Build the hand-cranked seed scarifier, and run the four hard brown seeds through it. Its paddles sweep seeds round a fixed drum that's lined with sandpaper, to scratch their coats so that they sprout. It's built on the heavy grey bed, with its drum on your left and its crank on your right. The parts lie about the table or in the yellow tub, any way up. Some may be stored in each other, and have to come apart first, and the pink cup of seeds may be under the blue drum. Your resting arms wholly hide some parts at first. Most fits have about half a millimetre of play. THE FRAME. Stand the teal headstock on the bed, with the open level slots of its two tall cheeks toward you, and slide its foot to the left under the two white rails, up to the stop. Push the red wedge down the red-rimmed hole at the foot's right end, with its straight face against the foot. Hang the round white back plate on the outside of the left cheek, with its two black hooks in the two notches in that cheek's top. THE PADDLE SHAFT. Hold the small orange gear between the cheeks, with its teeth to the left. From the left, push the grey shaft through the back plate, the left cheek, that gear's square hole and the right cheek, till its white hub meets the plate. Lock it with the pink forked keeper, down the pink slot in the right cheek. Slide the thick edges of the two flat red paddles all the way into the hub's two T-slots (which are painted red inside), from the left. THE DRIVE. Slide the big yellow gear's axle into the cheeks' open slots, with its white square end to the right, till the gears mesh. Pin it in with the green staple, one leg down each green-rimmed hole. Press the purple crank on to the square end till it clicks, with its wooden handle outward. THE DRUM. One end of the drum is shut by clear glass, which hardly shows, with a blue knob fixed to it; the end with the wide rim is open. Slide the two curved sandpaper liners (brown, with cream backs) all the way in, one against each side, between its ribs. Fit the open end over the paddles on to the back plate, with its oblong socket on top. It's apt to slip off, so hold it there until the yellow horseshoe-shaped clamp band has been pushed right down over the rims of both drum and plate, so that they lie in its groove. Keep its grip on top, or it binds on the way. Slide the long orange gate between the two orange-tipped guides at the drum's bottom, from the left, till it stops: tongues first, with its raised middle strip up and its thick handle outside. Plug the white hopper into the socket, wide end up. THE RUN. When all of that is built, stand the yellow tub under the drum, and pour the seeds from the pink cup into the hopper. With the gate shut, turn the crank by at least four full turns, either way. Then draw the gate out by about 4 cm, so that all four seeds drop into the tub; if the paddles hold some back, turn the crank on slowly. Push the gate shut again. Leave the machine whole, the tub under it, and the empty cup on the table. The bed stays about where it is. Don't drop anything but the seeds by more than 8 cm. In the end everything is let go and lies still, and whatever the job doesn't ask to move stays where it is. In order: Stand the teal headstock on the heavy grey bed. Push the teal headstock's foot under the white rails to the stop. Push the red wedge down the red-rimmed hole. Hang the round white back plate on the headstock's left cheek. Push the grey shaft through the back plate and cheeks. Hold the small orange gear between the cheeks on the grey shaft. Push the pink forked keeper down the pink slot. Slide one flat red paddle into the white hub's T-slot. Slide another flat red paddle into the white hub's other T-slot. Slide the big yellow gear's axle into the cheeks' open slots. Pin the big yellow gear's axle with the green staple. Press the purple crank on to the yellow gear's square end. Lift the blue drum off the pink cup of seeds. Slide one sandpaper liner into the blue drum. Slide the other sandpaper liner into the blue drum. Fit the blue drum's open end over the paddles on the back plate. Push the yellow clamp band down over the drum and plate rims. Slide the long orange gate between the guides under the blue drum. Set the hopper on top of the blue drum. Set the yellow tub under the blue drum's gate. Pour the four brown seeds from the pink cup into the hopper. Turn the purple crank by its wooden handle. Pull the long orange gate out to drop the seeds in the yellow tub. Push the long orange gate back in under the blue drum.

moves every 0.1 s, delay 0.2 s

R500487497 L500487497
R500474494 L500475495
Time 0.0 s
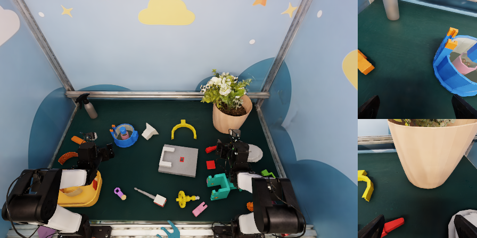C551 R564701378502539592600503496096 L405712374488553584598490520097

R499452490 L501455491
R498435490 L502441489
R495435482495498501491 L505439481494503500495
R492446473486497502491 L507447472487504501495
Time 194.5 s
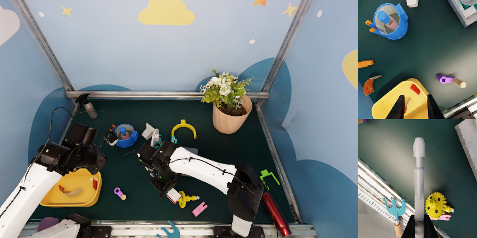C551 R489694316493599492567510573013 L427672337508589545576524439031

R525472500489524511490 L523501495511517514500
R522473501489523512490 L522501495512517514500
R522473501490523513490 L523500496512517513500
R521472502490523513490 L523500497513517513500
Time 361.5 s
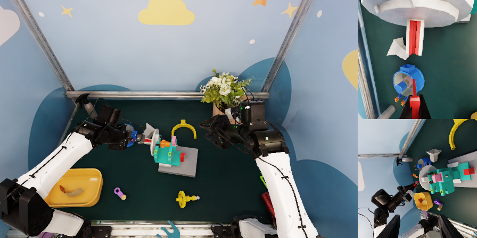C551 R524640350430551549545586475054 L447679366528586543493547412009

L514497500498504497492
L516493499499503497492
L516494500499502497492
L517495500499501497492
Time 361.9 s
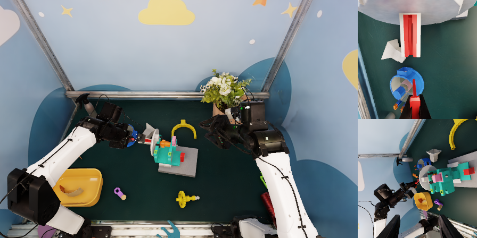C551 R524640350430551549545586475054 L447683368529588538487543411009

L516496500499500497492
L515497501499499497492
L512496502499499497492
L509496504499498498492
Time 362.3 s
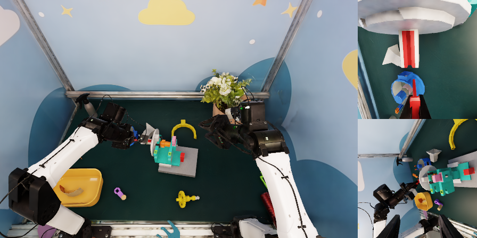C551 R524640350430551549545586475054 L451682367531588537484543411009

L507496505
L506496505
L505496504
L504496504
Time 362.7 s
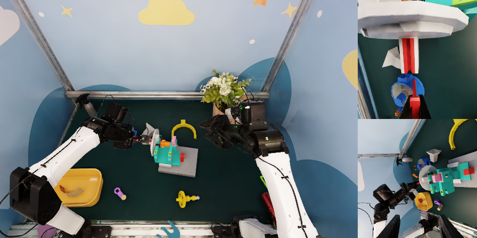C551 R524640350430552549545586475054 L452682366531588536484543411009

L504497503
L502499501
hold
hold
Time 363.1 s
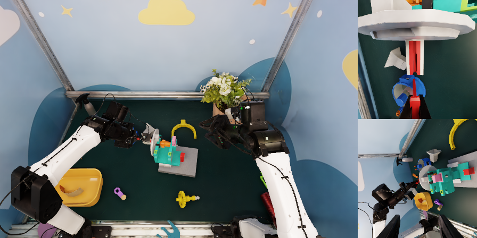C551 R524640350430552549545586475054 L453681368532587537486543411009

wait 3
L500505503
L500511507
L500516509
L501518510501500501492
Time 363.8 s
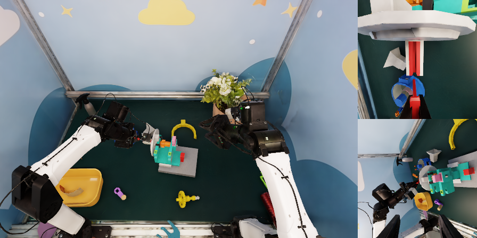C551 R524640350430552549545586475054 L454682368532588536487542410009

L501515507
L500515505
L498514505
L498515505
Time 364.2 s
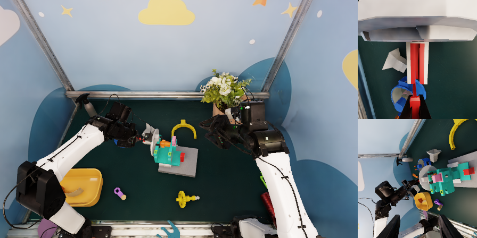C551 R524640350430552549545586475054 L454685370532588536487542410009

L498515504
L500513502500501502492
L502511500
L503509500
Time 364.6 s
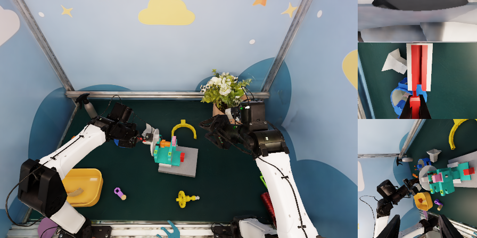C551 R524640350430552549545586475054 L455687371532588537487542410009

L502508499
L501507500
L499506500
L498506500
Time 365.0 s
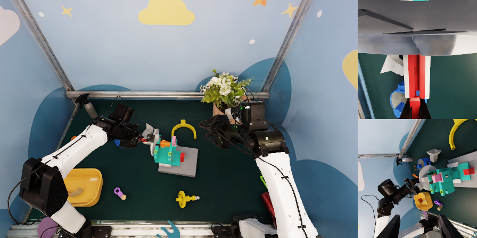C551 R524640350430552549545586475054 L456688371531588536486542410009

L498506500
L499506500
L499506500
L499505499
L499503500
L498503499
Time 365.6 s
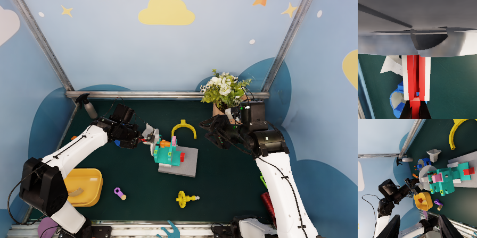C551 R524640350430552549545586475054 L456689371531588537486542411009

L498503499
L498503499
L497502499
L498502499
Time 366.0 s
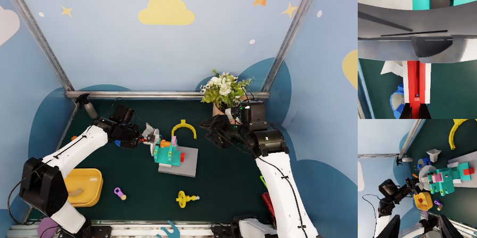C551 R524640350430552549545586475054 L457689371532587537485543411009

L498502499
L498502499
L498502499
L498502499
L498502499
L498502499
L498502499
L498502499
L498502499
L498502499
L499502498
L496502499
L493502500
L493502500
L497502499
L500502498
L500501498
L500502498
L499502499
L498502499
L498502499
L498502499
L498502499
L498502499
L498502499
L499501499
L500501500
L498501500
L497502500
L500501500
L503501498499501501492
L504502498
L504502498
L506501499
L509501499
L511501499
L500500500500500500492
L500500500
L500499500
L501499499
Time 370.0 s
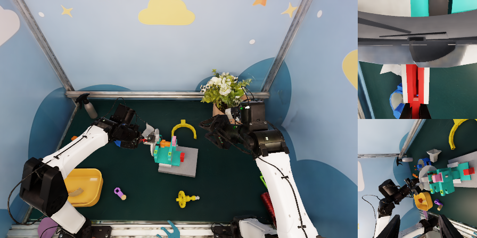C551 R524640350430552549545586475054 L457689371531588537486542411009

L501499499
L497495500
L492491501500500499492
L489488502
L486484503
L484480505
L483477506503500499492
L488477507504500498492
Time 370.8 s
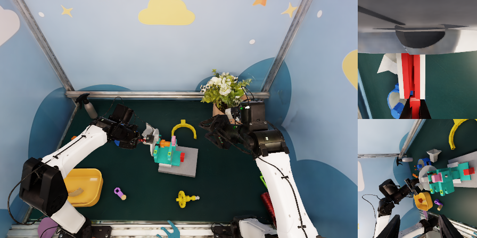C551 R524640350430552549545586475054 L454689370531589534485540409009

L498476507505502496492
L506474507506503495492
L508474508507502494492
L508474509507502494492
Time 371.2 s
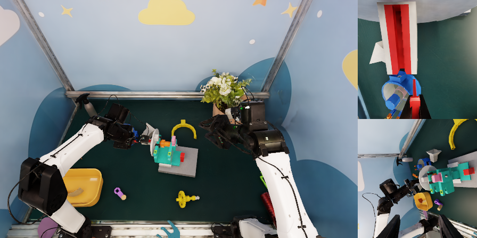C551 R524640350430552549545586475054 L448690370526591532485536408009

L508474509507502493492
L508476508507502494492
L506482505505501494492
L505488502503501496492
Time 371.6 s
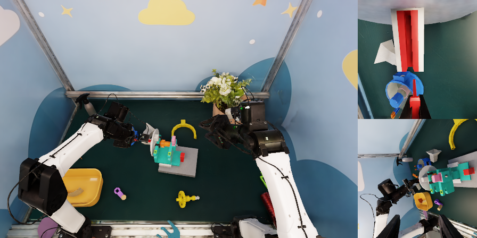C551 R524640350430552549545586475054 L449688371527590534485538409009

L504493502502501497492
L502497502
hold
hold
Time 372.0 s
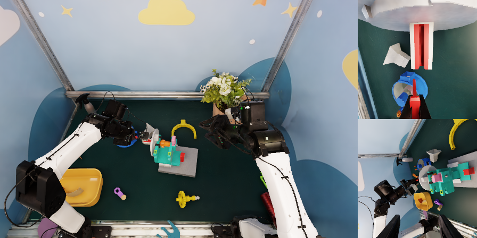C551 R524640350430552549545586475054 L450684372530588536485542410009

hold
hold
hold
R501508500498499503490 L496492490502500500492
R502515500497498506490 L492484480504500500492
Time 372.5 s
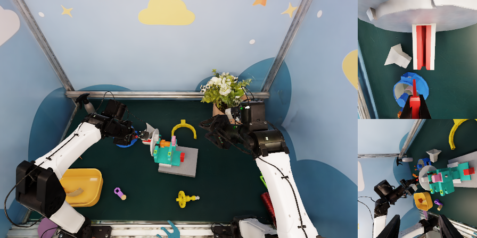C551 R524640350430552549545586475054 L450684372531588536486542411009

R503523500495497510478 L493477470506501500492
R502521498496496513483 L495476464506502500492
R500515497498495514490 L498482463505503502492
R498512496499494516495 L511491468507504502492
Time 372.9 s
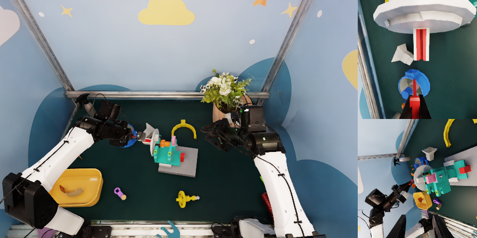C551 R525646351429552547543585470038 L449677368533584542486549414009

R498513497499494517500 L524497473509504502492
R498510496500494515500 L526502483509502502492
R498505496500495514500 L530499491512500499492
R497501497502495512500 L532496496515498496492
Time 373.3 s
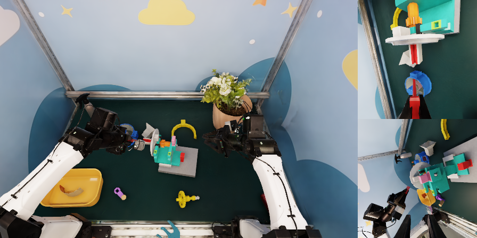C551 R527657351421545542531588464025 L454668356539578550481559422009

R498500497501496511500 L530496498514498495492
R498497497501496508500 L533491498515498493492
R498493497502497506500 L535488500516497490492
R498493497501498504500 L531490500515496491492
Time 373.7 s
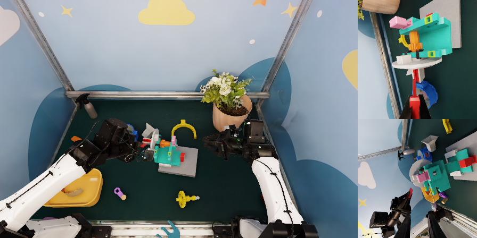C551 R527661351416538540523590464025 L464666351544569557479569431009

R498495497500498503500 L534489498514497488492
R498496497500498503500 L535485500515497486492
R498496497500498503500 L531487500513497486492
R499497497 L534485499513497484492
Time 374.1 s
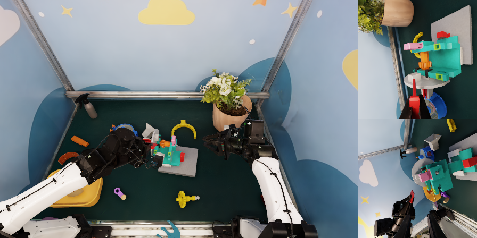C551 R527660351415535539522591465025 L475663348551557564484580442009

R500499498 L536482498513497482492
L532484498511497483492
L536489502509498482492
L540495507508497482492
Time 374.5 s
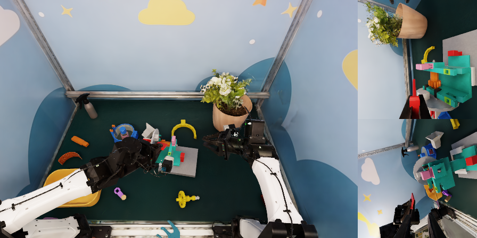C551 R527659351414533538520592466025 L486659345560542568494588452009

L538501507506498484492
L536506511505498486492
L530506516504497488492
L527507519503497489492
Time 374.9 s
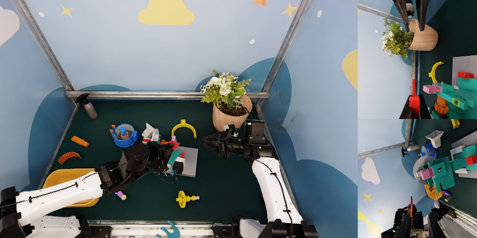C551 R527659351413533538520592466025 L497658345567528569505591458009

L523508517502497491492
L518503513502497492492
L516499511502498492492
L514498510502498493492
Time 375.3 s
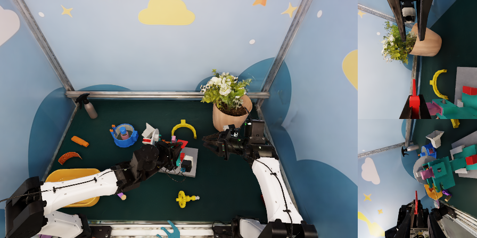C551 R527659351413533538520592466025 L505662349568523570510591460009

L514498509502498493492
L513499509502498494492
L512500509501498495492
L512501509501498495492
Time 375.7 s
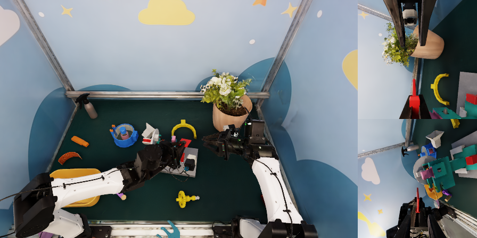C551 R527659351413533538520592466025 L508663351569519570513591462009

L511501509501498495492
L509501507500498496492
L506501506500498496492
L505499505500498496492
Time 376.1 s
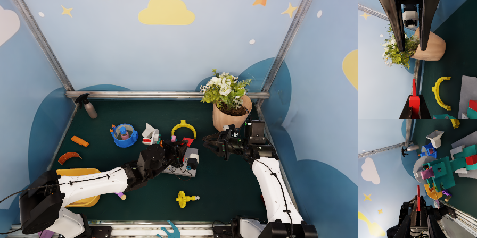C551 R527659351413533538520592466025 L510664353569517570515592463009

L504500505500498497492
L504502505500498497492
L504502505499498498492
L503502504
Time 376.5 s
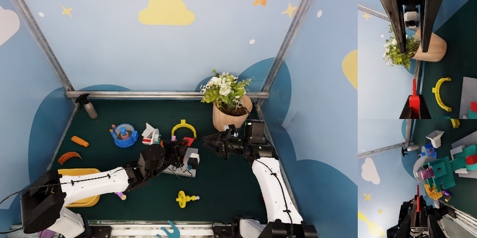C551 R527659351413533538520592466025 L511663353569516570516592463009

L501500503
hold
hold
hold
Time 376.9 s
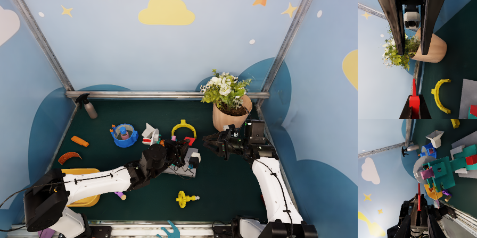C551 R527659351413533538520592466025 L512664354569516570517591462009

hold
hold
hold
hold
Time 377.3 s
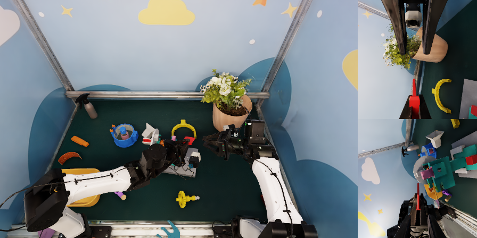C551 R527659351413533538520592466025 L512664354569515571518591463009

R491503504
R484505507
R485504507
R484502509
R486501511
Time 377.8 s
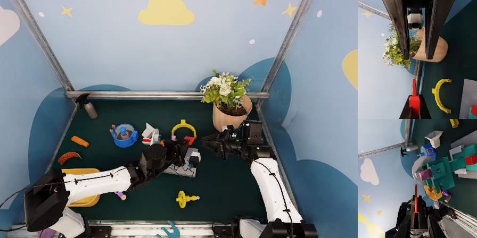C551 R525661351414534537520591465025 L512664354569515571519591463009

R485502511501500501500
R487503511
R491503510
R491503509
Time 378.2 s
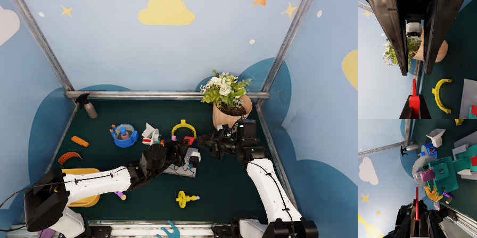C551 R521661352413533537520592466025 L512664354569515571519591463009

R490503508
R488504508
R488505508
R491504507
